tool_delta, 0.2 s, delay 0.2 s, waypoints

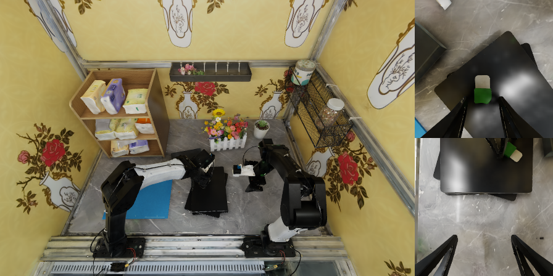R 173 790 394, -43 90 -2, -4 0 100, 89. L -28 835 436, 22 93 31, 81 0 -59, 51. Camera 882, -1 77 64, 100 1 0

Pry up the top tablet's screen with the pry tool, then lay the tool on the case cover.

R499499500501499500500 L502502509499502500499
